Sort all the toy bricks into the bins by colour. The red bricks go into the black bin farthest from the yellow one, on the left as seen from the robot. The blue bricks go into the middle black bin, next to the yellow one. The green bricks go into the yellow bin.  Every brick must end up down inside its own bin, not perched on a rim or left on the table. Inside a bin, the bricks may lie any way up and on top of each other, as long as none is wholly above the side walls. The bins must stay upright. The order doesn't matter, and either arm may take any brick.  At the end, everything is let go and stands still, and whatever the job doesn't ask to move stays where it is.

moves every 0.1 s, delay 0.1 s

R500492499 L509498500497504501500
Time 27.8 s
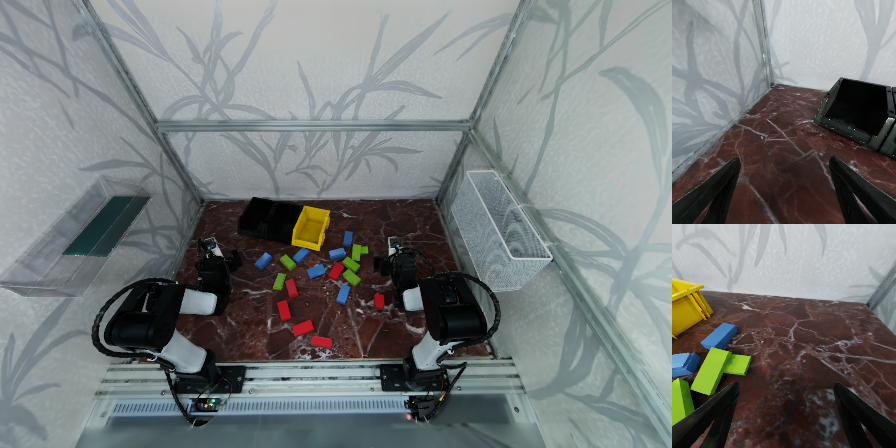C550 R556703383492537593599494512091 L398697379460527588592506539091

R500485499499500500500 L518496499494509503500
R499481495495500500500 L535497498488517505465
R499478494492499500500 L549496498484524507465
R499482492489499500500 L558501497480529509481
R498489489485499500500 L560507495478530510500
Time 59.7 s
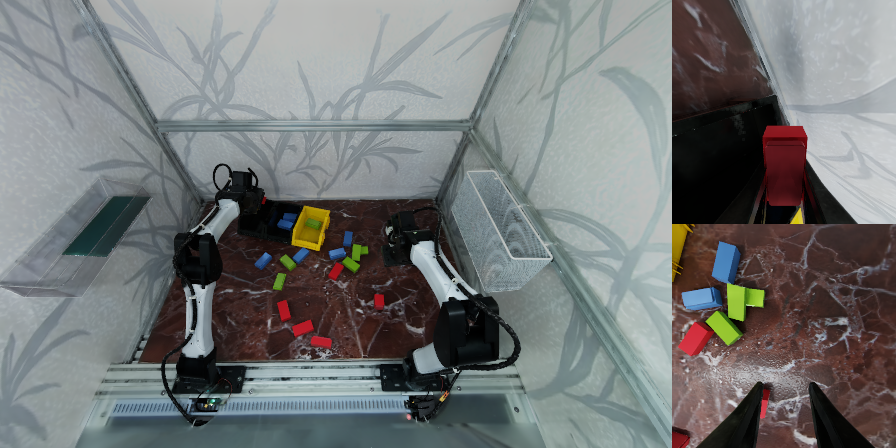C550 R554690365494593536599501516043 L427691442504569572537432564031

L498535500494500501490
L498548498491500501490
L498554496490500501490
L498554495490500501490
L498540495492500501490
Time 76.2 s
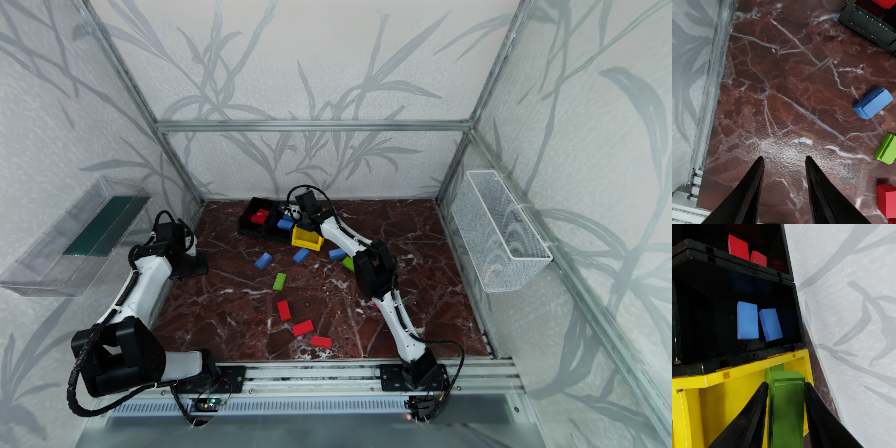C550 R473695420467567567533442574034 L393689353490593534597502524043

R509550501491500494490
R510553494490500493490
R509557490488499492490
R510556486487499491514
R510556485487499491513
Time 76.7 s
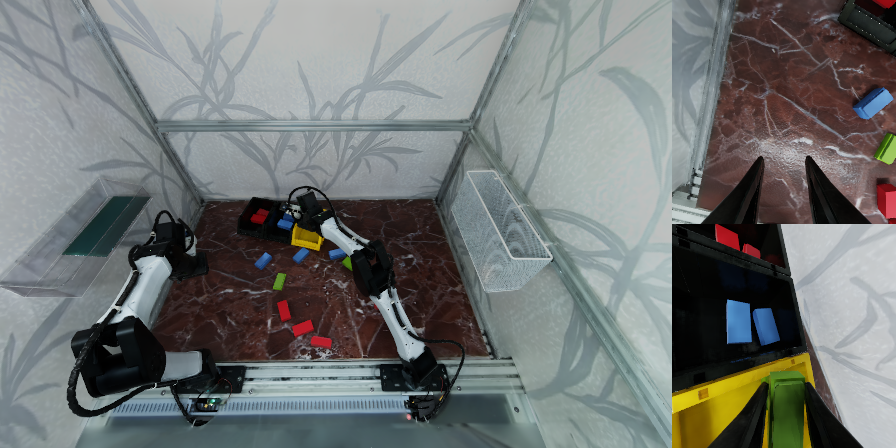C550 R473697425466564569535441572034 L393689353490593534597502524043

R511556484486499490511
R510541486489499492500
R506503490496499497500 L511498496502495498500
R504474495501499501500 L522497491504490496500
R503450495504499503500 L545502484504487493514
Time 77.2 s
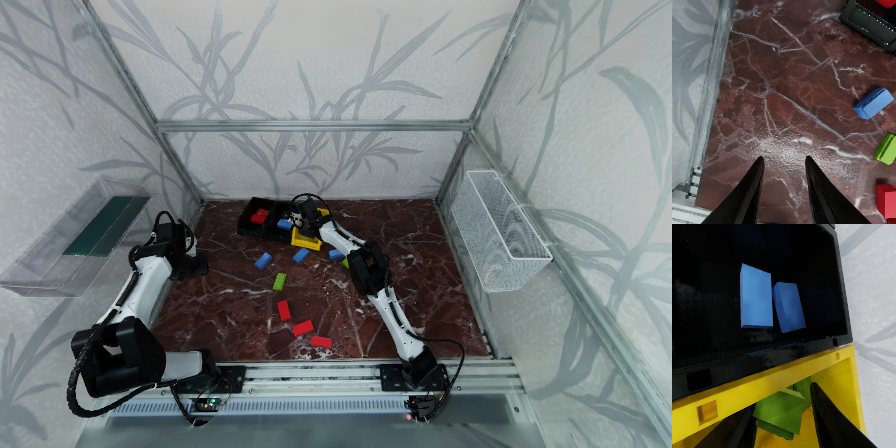C550 R475710422470572562531446578045 L394690352490594534597502525043

R503425495507499505500 L562506482504486491514
R507412490505500505500 L569512482503486489508
R511408486503501505500 L568516483502484488500
R522428474496502504505 L564518486500484489500
R534452462488504503505 L563518489500484490500
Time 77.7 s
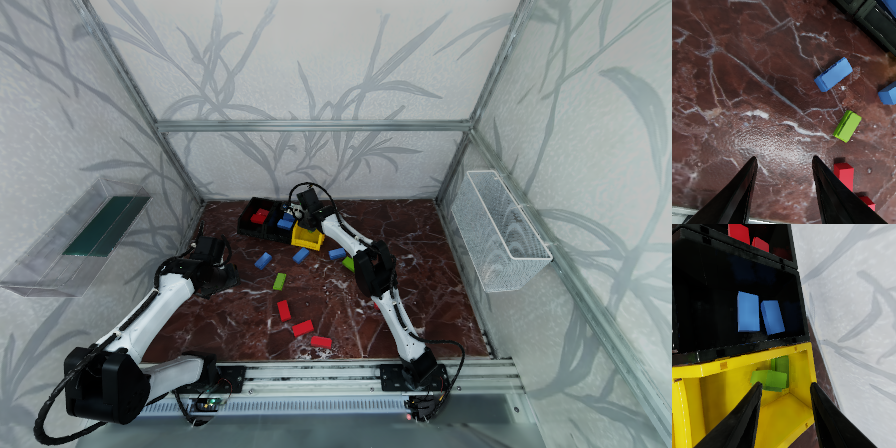C550 R476692420468570564532444577046 L422695343499594534594490532056

R551480446479508503500 L564520489499486492500
R562498436472511503500 L566525487497488494500
R567513431469514503500 L571521487499492495500
R566517432469516504500 L575513488501496494500
R562518433472517504500 L558506490502499496500
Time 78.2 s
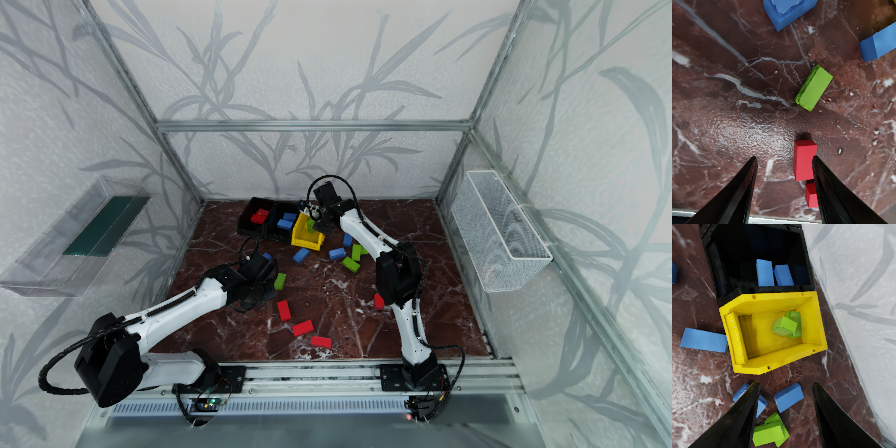C550 R493686404472582550541463583050 L448703335504596528592485535056

R560518435475517505500 L542500494502501497500
R554515443482516506500 L522496501503499498500
R548511452489515506500 L510495505503498499500
R534521463490510502500 L505495506503498500500
R520533472489506499500 L504495507503499500500
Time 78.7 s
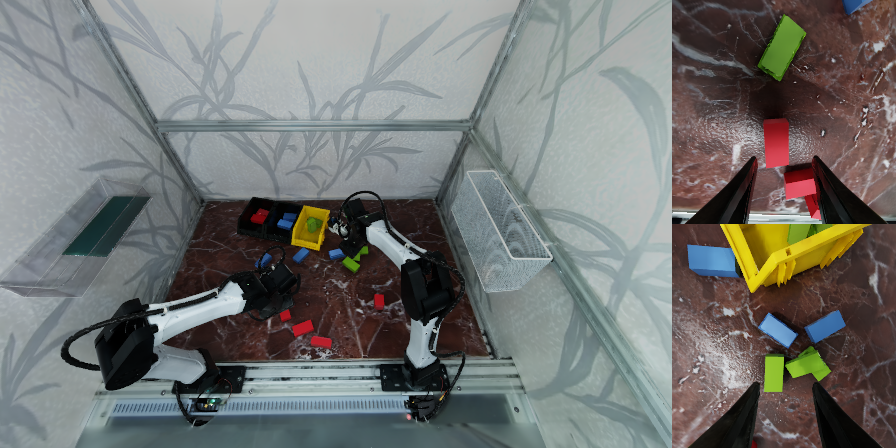C550 R520697380479594528560490579050 L463706330508596526593483532056

R508526484492503499500 L504495506503499501500
R503517489494502500500 L504495506503499501500
R501509492497501501500 L504496505
R500505493 L501498503
R501505492497500500500
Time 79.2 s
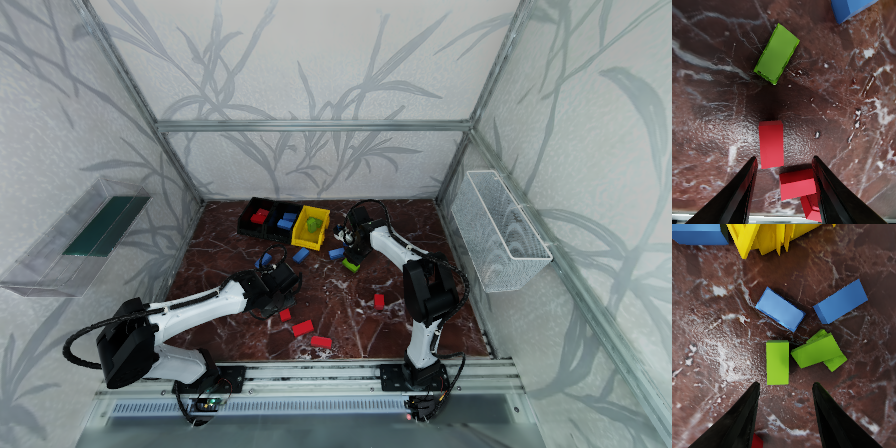C550 R523703377481595524563493577050 L464705331508596529593482533056

R501503492497500500500
R501502493
R502502493
R502502494
R501500496
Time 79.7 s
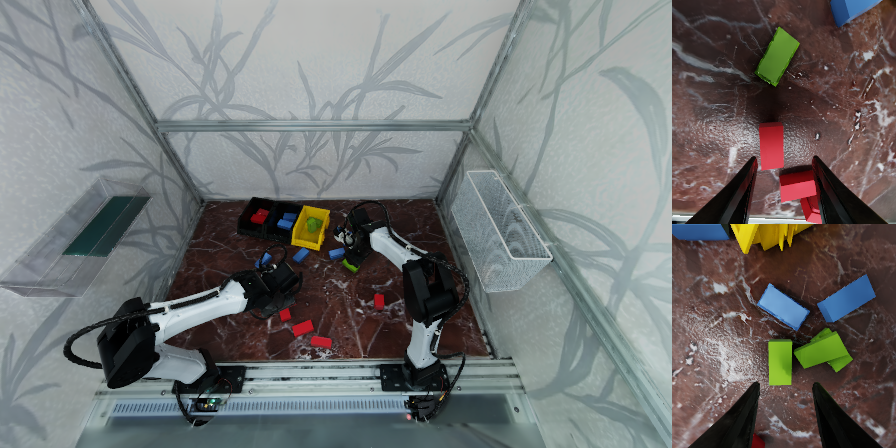C550 R523705375481596522563495577050 L464705332507595529593483533056

R501498498
R500497499
R500497500
R500497501
R500497501
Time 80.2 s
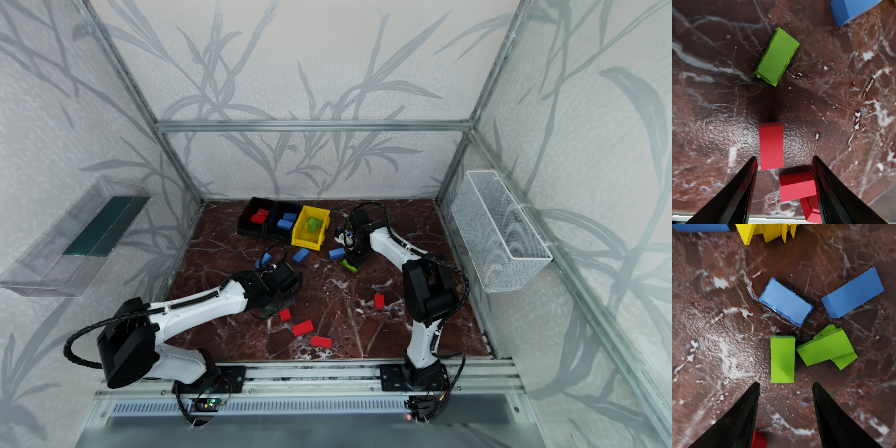C550 R524705374481596521563496577050 L464705332507595529593483533056

R500497501
R500497501
R500497501
R500497501
R500497501
R500498501
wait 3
R500509500498500499500 L499509499498500502500
R501518498495500498500 L498518497495500505500
R502533495491500496500 L494531494491500509500
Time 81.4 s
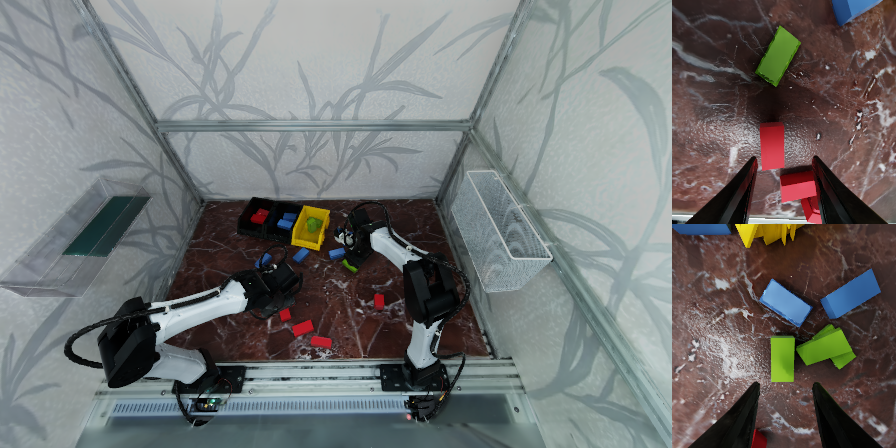C550 R524705374481596521563495577050 L464706332507596529593483533056

R503547492488500495500 L491539491488500511500
R504549491487500494500 L491533491490500509500
R504541491489500495500 L492525492492500507500
R503532492492500496500 L494518494494500505500
R503529492492500496500 L494516494495500504500
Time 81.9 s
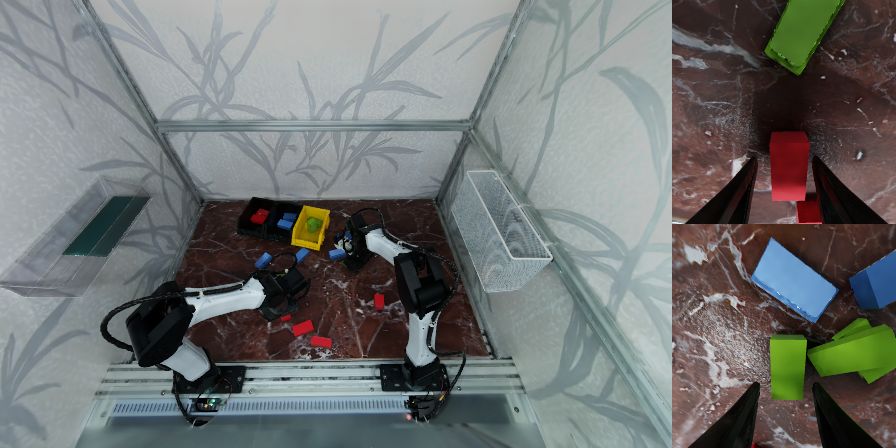C550 R524715372485598512563500578050 L461718329493598516594501534056

R503528493493500497460 L494514495495500503460
R503527493493500497460 L496510496497500502460
R502521494495500497478 L495509495497500502471
R503520494495500497479 L494509494496500503480
R503496494497500497479 L493487495498499501480
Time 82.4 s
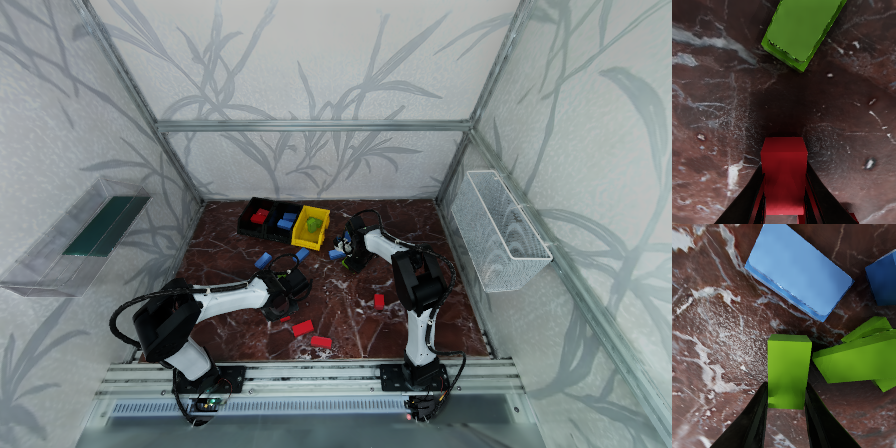C550 R524717372486599509563502578032 L461720329492599515594502534031

R505472493498500497479 L492466495499499499480
R501447499503499496490 L489445502500495497490
R496424508509498495490 L487430511502491494490
R485431529516496491490 L480438530502482494490
R476452542519494487490 L472454543499475495490
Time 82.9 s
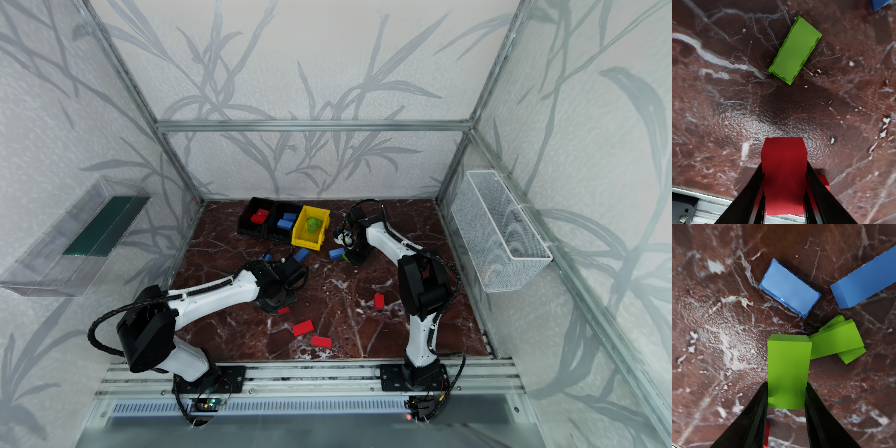C550 R525706373487598512563499578032 L462707331496598517593498537031

R463470561529496486490 L467472560500470493490
R454481577537498486490 L467483571502468490490
R450492582541501487490 L468489580507469487490
R447491586544504490490 L470489587512471485490
R448498582541507493490 L472490591515474485490
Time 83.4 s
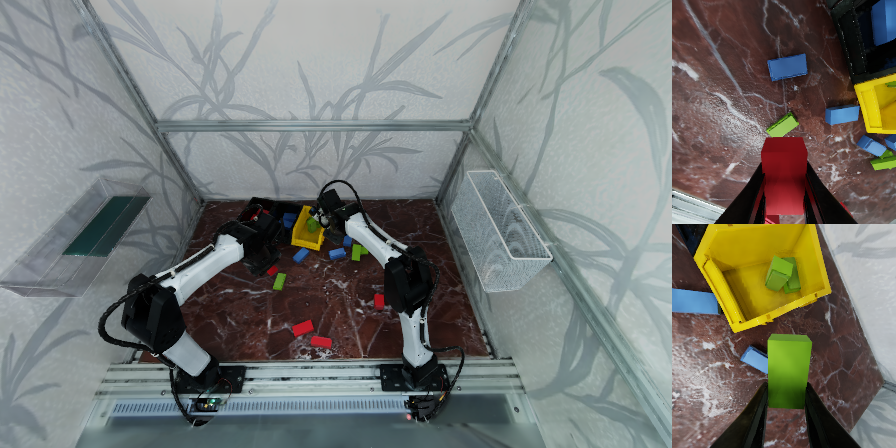C550 R505688396495586551554459574032 L449692362499597523568484571031

R450503578537509495490 L471491592516476485490
R457505565529508497490 L470496590515479486490
R464506553521507498490 L468499588515481487490
R481501536513505499490 L467502586514483489490
R493497526509504499490 L467504585513485490490
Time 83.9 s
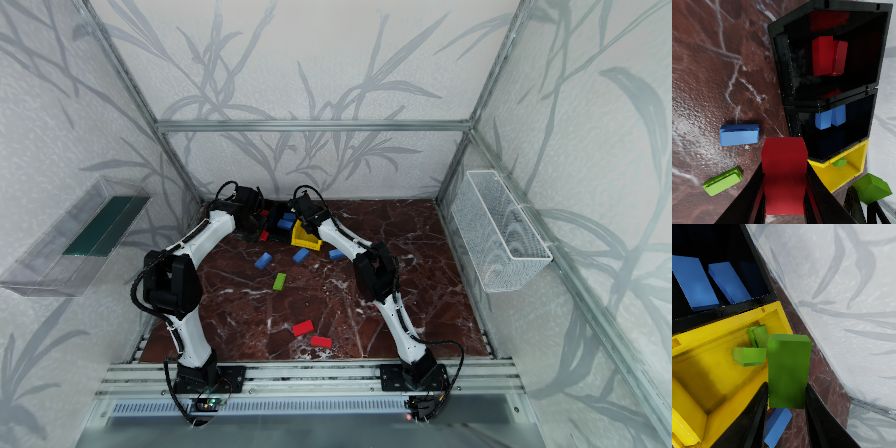C550 R487691419501565576554436554031 L435691397503592539540463584031

R500500514505504498490 L469506574509488493490
R500504510503503498490 L470508562505490494490
R500511507502503497490 L480501543504494496490
R501517505500502497490 L489496528504496497490
R501517505500502497490 L496497512502498498490
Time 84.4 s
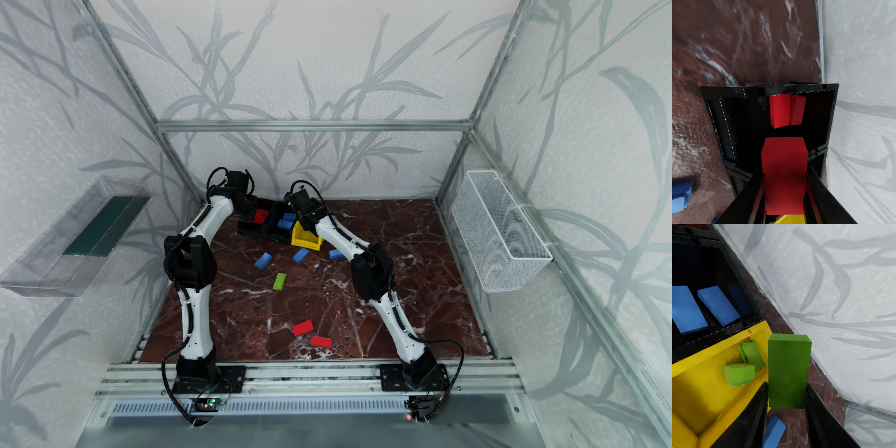C550 R485686423500560580556434550031 L424692424502587549524452584031

R501518505500502497490 L498499505
R500515505500502497490 L498503502
R500507504 L498506501
R500496503 L498506502
R500490502 L498505502
